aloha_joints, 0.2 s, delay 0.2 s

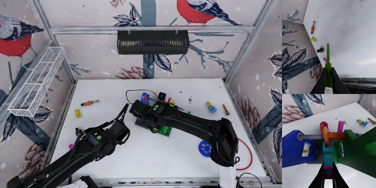R joints 56 114 101 -62 45 74, 338 -19 176, 66 -26 -70, -39 -92 -3, 16. L joints -42 60 50 -66 -40 4, 211 259 173, 56 37 -74, -45 -62 -65, 15. Camera -126 71 876, 65 0 -76, -1 -100 0
[-0.728, 1.041, 0.864, -1.160, -0.691, 0.068, 0.16, 0.978, 1.993, 1.755, -1.089, 0.785, 1.283, 0.17]

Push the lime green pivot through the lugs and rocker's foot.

[-0.978, 0.999, 0.658, -1.020, -1.051, 0.119, 0.09, 0.984, 2.020, 1.755, -1.097, 0.797, 1.298, 0.10]
